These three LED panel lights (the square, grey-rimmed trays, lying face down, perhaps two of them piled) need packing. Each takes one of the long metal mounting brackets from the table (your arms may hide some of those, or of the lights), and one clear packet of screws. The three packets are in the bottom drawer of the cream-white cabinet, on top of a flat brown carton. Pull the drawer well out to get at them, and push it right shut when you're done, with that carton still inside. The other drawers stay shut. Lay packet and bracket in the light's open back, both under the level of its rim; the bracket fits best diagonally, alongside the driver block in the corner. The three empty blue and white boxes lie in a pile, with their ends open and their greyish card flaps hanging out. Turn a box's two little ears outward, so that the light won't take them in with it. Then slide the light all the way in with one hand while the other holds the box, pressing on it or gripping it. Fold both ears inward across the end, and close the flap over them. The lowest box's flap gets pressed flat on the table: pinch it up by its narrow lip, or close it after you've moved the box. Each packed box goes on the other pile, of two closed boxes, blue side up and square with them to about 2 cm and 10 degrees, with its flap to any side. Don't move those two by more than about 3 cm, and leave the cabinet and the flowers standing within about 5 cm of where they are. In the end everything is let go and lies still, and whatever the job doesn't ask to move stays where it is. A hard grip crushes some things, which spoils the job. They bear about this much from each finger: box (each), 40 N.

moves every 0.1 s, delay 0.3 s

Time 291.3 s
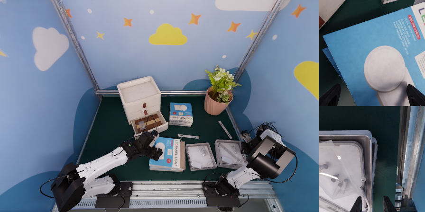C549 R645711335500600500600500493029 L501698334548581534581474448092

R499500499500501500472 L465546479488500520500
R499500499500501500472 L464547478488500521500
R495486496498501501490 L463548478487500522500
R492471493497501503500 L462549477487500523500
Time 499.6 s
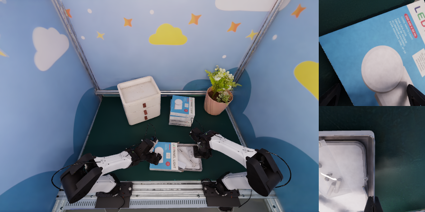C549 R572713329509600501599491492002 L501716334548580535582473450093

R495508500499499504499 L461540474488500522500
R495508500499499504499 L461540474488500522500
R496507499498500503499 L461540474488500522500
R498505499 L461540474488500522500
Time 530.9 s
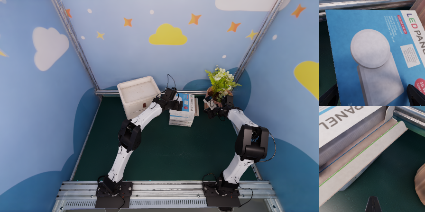C549 R587689405453567557578501563000 L537679411547568556587473459093

R490512509 L503498502
R492510509 L502498502
R492509510 L502498502
R493507510 L501498501
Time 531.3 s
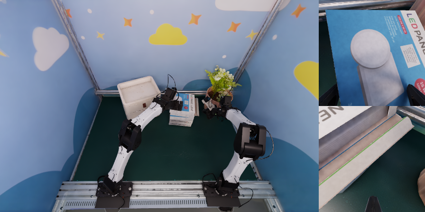C549 R586692407452568556577501564000 L537679411547568556587473459093

R494504509
R496502508
R497501506
R497501506
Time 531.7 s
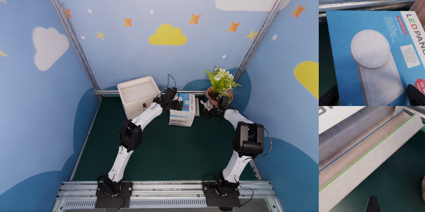C549 R584695408452568555577502564000 L537679412547567557587473459093

R497502505
R497502505
R497502504
R498501503
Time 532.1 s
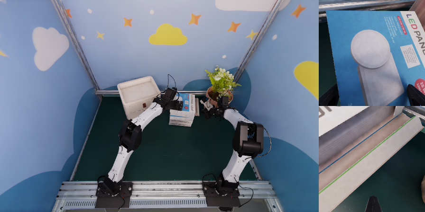C549 R584694408453568556577501564000 L537679412547567557587473459093

hold
hold
hold
hold
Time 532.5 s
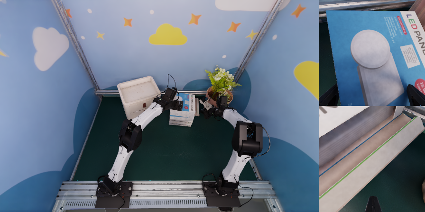C549 R584695409453568557578501563000 L537679412547567557587473459093

hold
R494501495498498502500 L500500500
R488502490496496505500
R482501488496494507500
R478499486496492508500 L500502500
R483493495501493507500 L499502500
R489488504506495504500 L499502499
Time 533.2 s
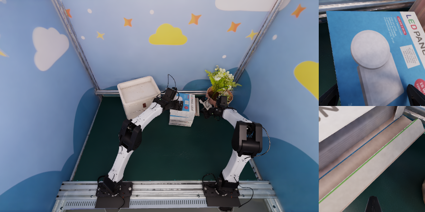C549 R582695409452567556577502564000 L538679412548567557587473459093

R495483512512497503500 L499502499
R495477519516496502500 L499502499
R495472522520496502500 L499502499
R495470522521496501500 L499502499
